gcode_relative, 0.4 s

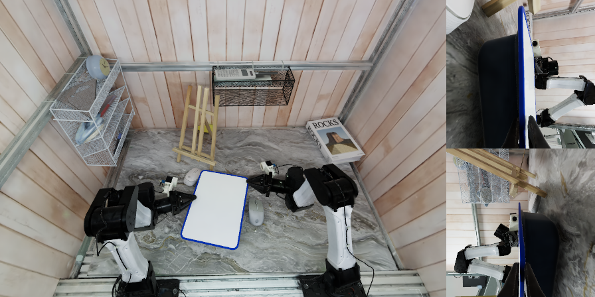R 375 -61 70, 21 98 -4, -1 -4 -100, 4. L 306 171 70, 32 -93 -17, -5 -19 98, 9. Camera -104 60 881, 63 -2 -77, -3 -100 0

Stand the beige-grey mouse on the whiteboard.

T1 G91 G1 X-0.6 Y0.7 Z-1.4 A-0.2 B0.2 C0.2 S53.8
T2 G91 G1 X2.0 Y0.6 Z-1.3 A0.7 B0.1 C0.7 S53.6
